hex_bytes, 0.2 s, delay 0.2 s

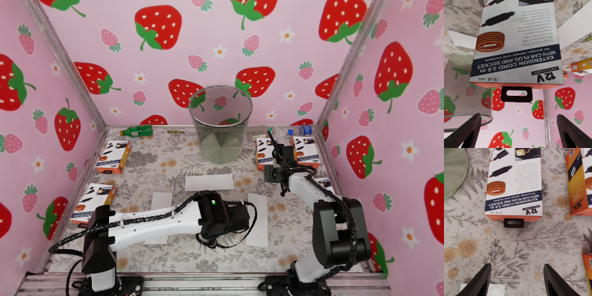R 219 787 511, 1 81 58, 100 1 -3, 61. L -87 677 324, -33 66 68, -90 1 -44, 88. Camera 885, 0 77 63, 100 0 0

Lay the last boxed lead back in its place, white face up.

8008008008008008005978037FB802803806808144
